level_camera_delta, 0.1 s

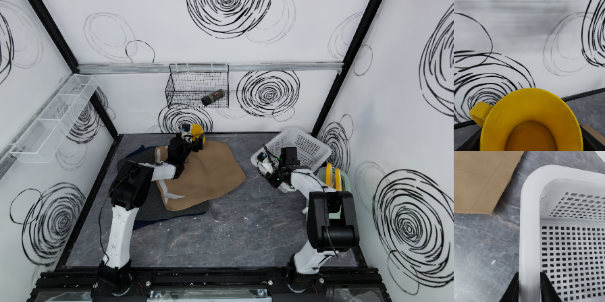R 191 790 527, -26 82 52, 70 -21 68, 19. L -162 737 736, 27 8 96, 96 0 -28, 79. Camera 881, 0 76 65, 100 0 0

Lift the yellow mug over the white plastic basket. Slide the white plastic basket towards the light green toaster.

R503497445500463502481 L569447447501519502459
